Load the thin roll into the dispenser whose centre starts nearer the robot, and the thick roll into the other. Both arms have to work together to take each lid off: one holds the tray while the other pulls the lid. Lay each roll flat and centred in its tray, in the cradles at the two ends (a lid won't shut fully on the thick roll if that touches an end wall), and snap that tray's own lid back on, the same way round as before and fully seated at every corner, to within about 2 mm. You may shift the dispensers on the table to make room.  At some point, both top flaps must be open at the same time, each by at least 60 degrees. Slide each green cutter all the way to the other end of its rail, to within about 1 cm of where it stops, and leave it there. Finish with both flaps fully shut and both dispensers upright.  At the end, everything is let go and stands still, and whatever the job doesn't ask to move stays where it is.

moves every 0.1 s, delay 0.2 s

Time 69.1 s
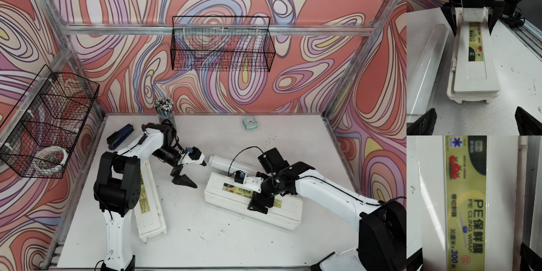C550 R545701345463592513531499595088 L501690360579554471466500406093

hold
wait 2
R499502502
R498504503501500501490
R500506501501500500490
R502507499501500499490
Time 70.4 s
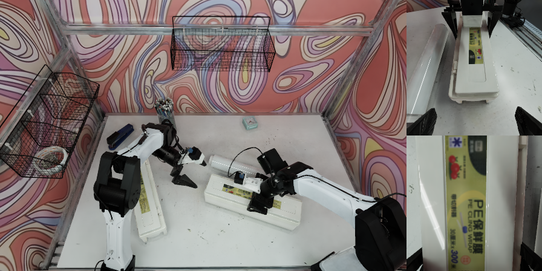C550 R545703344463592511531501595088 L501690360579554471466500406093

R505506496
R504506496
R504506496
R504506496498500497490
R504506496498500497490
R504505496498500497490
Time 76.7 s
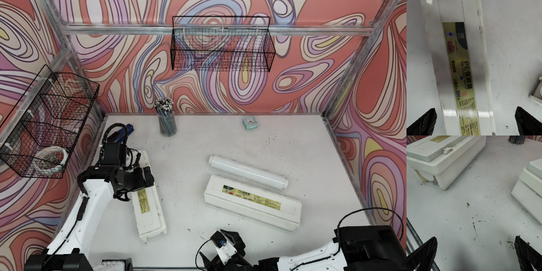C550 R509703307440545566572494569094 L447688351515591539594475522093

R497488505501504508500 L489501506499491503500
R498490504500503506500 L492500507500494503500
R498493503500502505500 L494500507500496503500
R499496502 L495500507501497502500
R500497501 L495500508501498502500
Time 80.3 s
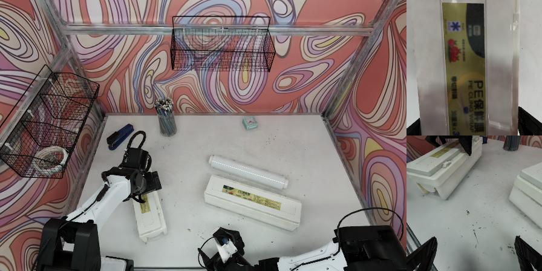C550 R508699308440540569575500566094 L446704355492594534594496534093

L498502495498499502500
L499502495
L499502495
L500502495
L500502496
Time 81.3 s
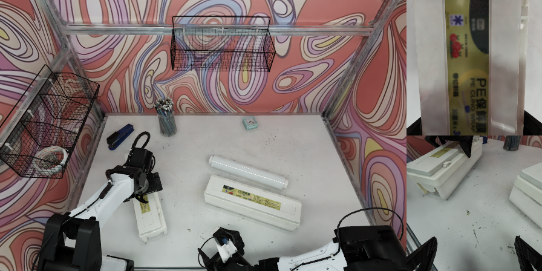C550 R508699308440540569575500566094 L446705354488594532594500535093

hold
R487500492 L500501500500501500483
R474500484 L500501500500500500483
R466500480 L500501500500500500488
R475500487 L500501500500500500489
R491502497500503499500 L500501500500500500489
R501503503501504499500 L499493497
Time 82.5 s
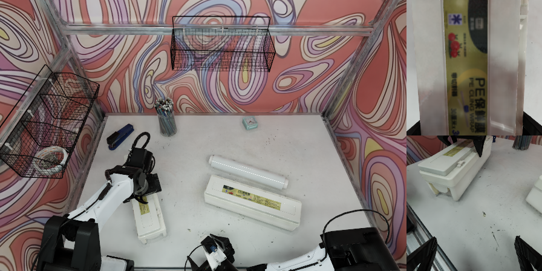C550 R500699303439540568574501567094 L445704352487595529594502535088

L526484492504484499490
L525487490504480499490
L523490491504477500490
L523491491504477501490
L523495493504480500490
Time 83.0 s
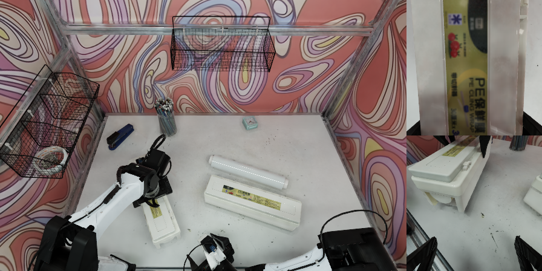C550 R499699303440540569576500565094 L455700347486595527590502543088

L515498496504481500490
L510498498504484501490
L505501502504488501490
L502501506504492501490
L500501508504495501490
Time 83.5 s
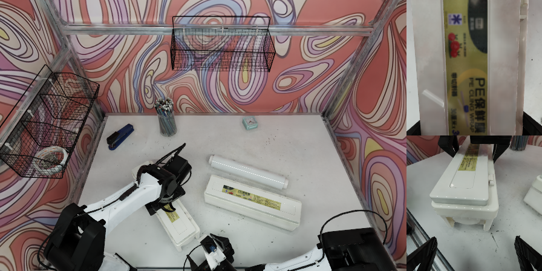C550 R499699303440540569576500565094 L466702342480595524580502560088

L500502508503497501490
L499503506503498501490
L497505504503498501490
L496506502502499502490
L495504500
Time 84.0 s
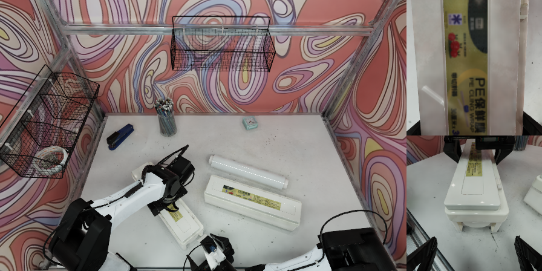C550 R499699303440540569576500565094 L467704343479595524577501564088

L497502500
L497502499
L497502499
L497502499
L497502499
L497502499
L497502499
L497502499
L497502499
L497502499
L497502499
L497502499
R495508503 L497502499
R490515506500501499500 L497502499
R488522510 L497502499
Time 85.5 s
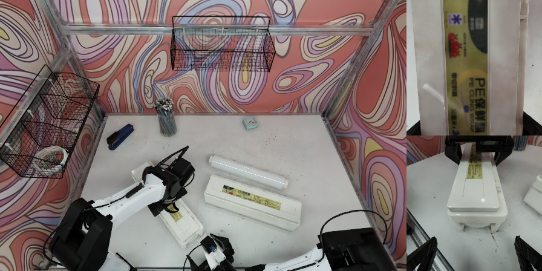C550 R499700303440540569576500565094 L467705344478594526577500564088

R487522512 L497502499
R488516515500501503500 L497502499
R486510514500500504500 L497502499
R485504514500500505500 L497502499
R484501514500499505500 L497502499
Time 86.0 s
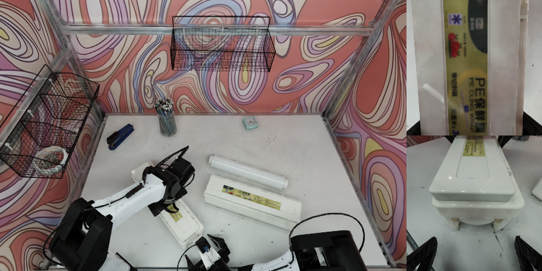C550 R497710306443543570576496565094 L467705344478594526577500564088

R486501513500499504500 L497502499
R488501512501499503500 L497501499
R490501510 L497502499
R493499507 L497502499
R494499507 L497502499
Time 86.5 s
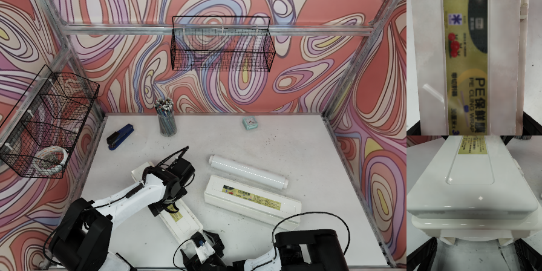C550 R493713311442542570577497564094 L467705344478594526577500564088

R494500508 L498502499
R494502510 L498501499
R495503510 L498502499
R496500508 L498501499
R496498505 L497502499
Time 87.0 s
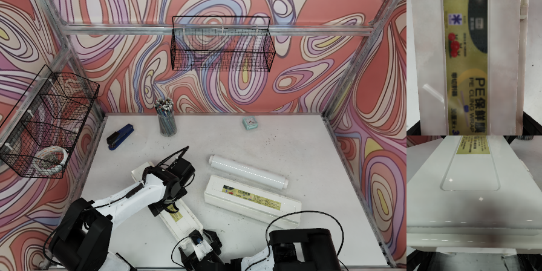C550 R491714313442541570576497564094 L467705344478594526577500564088

R497497503 L497502499
R497498503 L498502499
R498498503 L498502499
R498498503 L498501499
R499499503 L498501499
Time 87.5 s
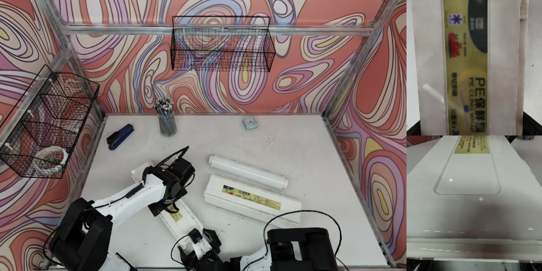C550 R491715314442541570576498565094 L467705344478594526577500564088

R499499502 L498502499
L498502499
L498502499
L498501499
L498502499
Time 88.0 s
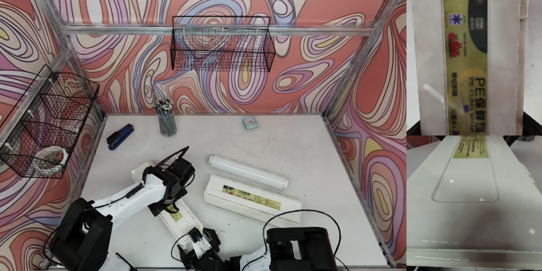C550 R490714314441540570576499565094 L467705344478594526577500564088

L498502499
R501500500500500500477 L498502499
R501500500500500500477 L499501499
R500500500499500500487 L499502499
R499500499499499500488 L499502499
R499500499499499500488 L499502499
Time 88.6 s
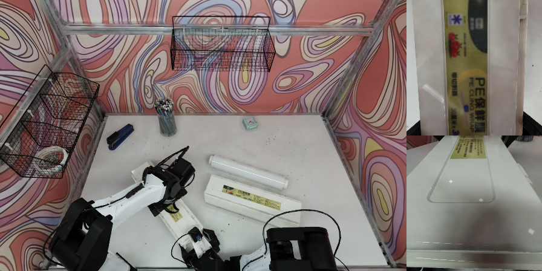C550 R490714315442540571577498564083 L466705344478594526577501564088

R500500499499499500488 L499501499
L499497498
L499493497
L499491497500500500490
L498489498
L497486498501500501490
L497484498
L499481499
L500479501
L501479501
R502501501 L503480503
R503502501 L504481504503501499490
R503503501 L505481504503501499490
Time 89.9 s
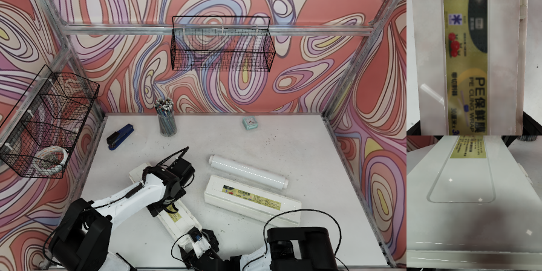C550 R489714314440540569575500566083 L465704343475594525576503565088

R503503501 L505482504503502499490
R503502501 L505482504503502499490
R504504501 L504484504503502499490
R504505501 L504487503502501498490
R503507500500501497490 L503491503502501498490
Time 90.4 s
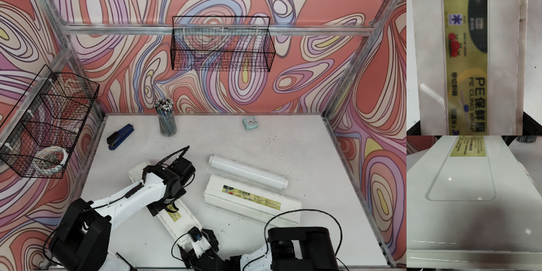C550 R489713314440539570576501565083 L465702343474593525576504565088

R502505500 L502496502
L500505499
L499508498
L500507498
L500507498
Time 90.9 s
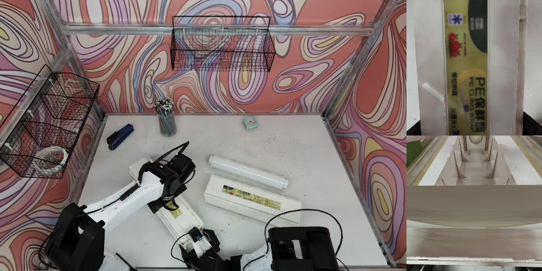C550 R490714314441541569576498565083 L466698344476593529576499565088

L499507498
L500507498
L500505499
L501503500
hold
hold
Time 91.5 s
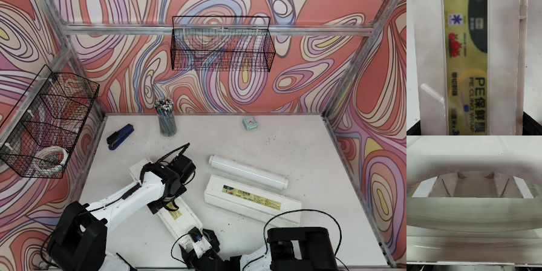C550 R490714315442540570576498564083 L466699344475593527577501564088

hold
hold
R499500500500499500514
R499500500500499500512
R499499499500499500510
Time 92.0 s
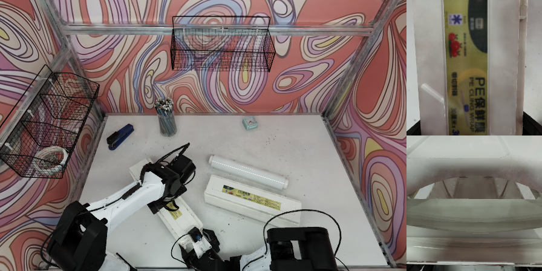C550 R490714315442540571577498564084 L466699344476593528577501564088

R498495500
R498495500
R498495499
R505492494
R513489488
R519486482
R520482479
R521473479 L496490500
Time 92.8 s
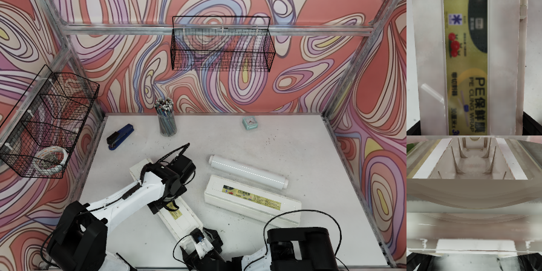C550 R492716314442542570576497564093 L466699344476593527577501564088

R525467482501503501500 L493481500
R523462493498500499500 L481468497500502500490
R520462502496497496500 L471456496502505499490
R518472515494494492500 L463453493503507499490
R517483522493491488500 L463456489502510500490
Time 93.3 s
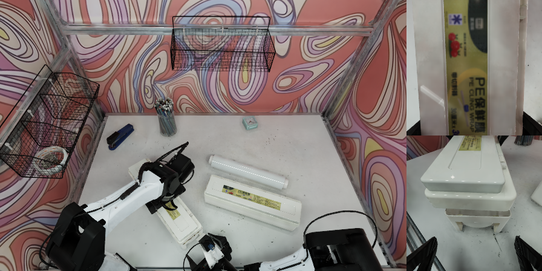C550 R498705305438541567574501567093 L465698343475593526577503563088

R514489523492487486500 L465462488500512501490
R507493512494487488500 L476473491499510501490
R506489512494485491500 L477472494499510501490
R508488516494485492500 L476469496500511500490
R513484525494485492500 L470463497501511499490
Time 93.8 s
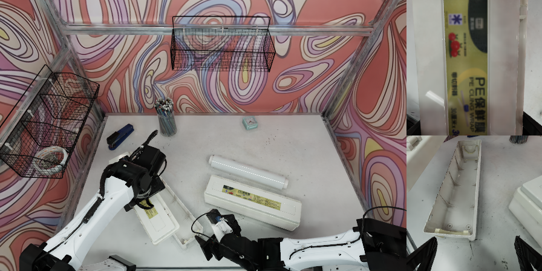C550 R505694316439551561572503569093 L450684340478593529581501559088

R508482520495486494500 L475467498503510499490
R508484516495485495500 L476467496502512500490
R510488517495484495500 L475469495501513500490
R515489522495484494500 L470465494502513500490
R512487518496487496500 L477468495503511500490
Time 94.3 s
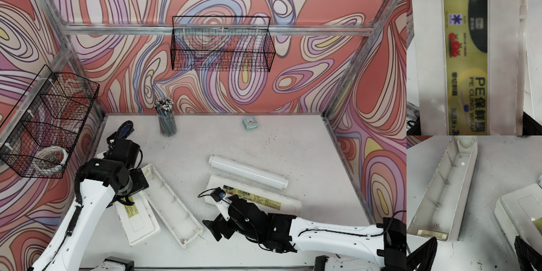C550 R511690329438562548564505577093 L439674338481594528586502551088

R510488516497485497500 L490477497503511500490
R512492517496485496500 L500486500503509500490
R517495524495485495500 L503491501503506499490
R512497517496488496500 L502490503504503499490
R511498514496487497500 L501490504505502499490
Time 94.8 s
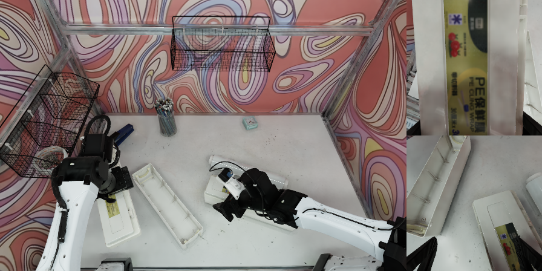C550 R519687341437568539558507581093 L431668336483594528590503544088

R513499515495486497500 L501490504505501500490
R517498524495486497500 L500490504505501500490
R514497519497489497500 L499491504505500500490
R512498515497488498500 L499495503503500500490
R513499515496487497500 L499498503
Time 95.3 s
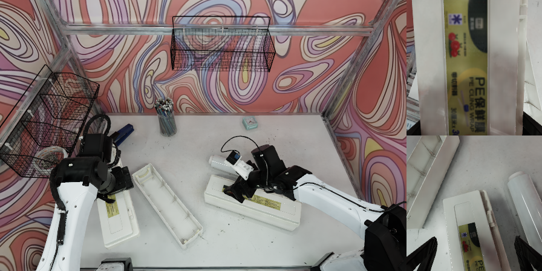C550 R528687355439573531553509584093 L432666336485594530591502541088

R517499524495487497500 L500500503
R516499520496490498500 L500500502
R515500516495489498500
R516501515494488498500
R516500522494488498500
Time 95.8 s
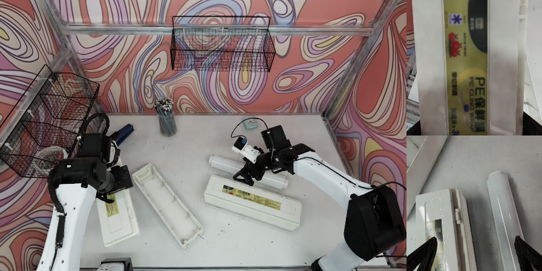C550 R535686366440576525549510587093 L432665336485593532591501541088

R516501518494490499500
R513502510494491499500
R509502505494491499500
R508501505494491500500
R506501504495492500500
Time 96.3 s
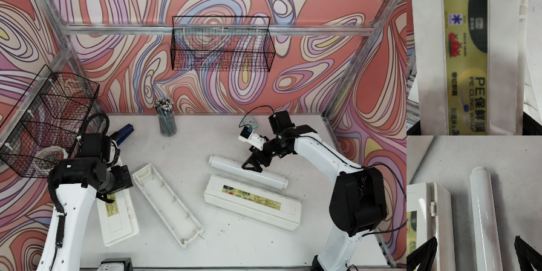C550 R544687378441579517542513590093 L432665336485593533591501541088

R506502502495494500500
R504502499495494501500
R501501499495495501500
R501501499495495501500
R501501499496496501500
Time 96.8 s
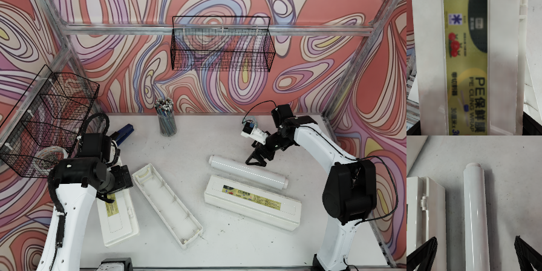C550 R547687382442581512539514591093 L432665336485593532591501541088

R501501500496496501500
R501501498496496502500
R499501497496496502500
R498501494496497502500
R496501493496497502500
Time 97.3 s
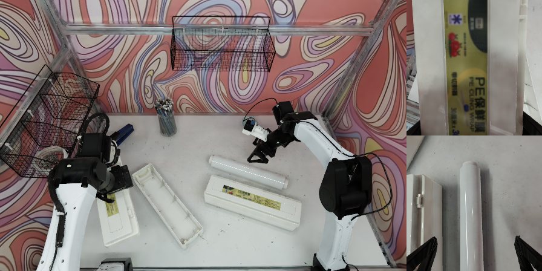C550 R549687385443581510537514592093 L432665336485593532591501541088

R495500494497497502500
R495500494497497502500
R496500495498497502500
R497501496498498502500
R498501498
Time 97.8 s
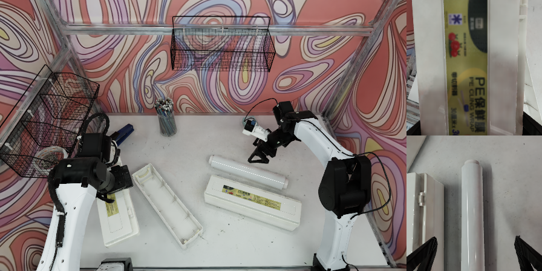C550 R549687384442581508536517592093 L432665336485593532591501541088

hold
hold
hold
hold
R498514501501500500484
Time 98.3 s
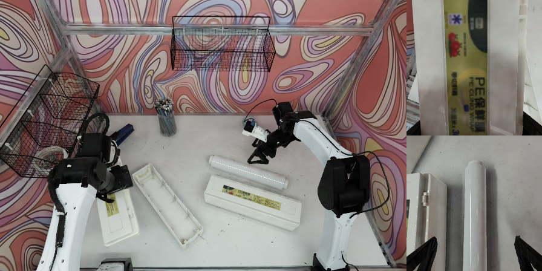C550 R548687384441580506534518592093 L432665336485593532591501541088

R496529500500500500484
R496533499500500500490
R496538497500501500495
R495535497501501500495
R495527497
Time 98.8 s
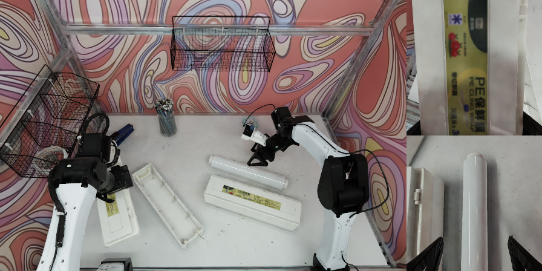C550 R548694383441581505534520592077 L432665336485593532591501541088

R495523498
R496521499
R497523497
R497520497
R496516497
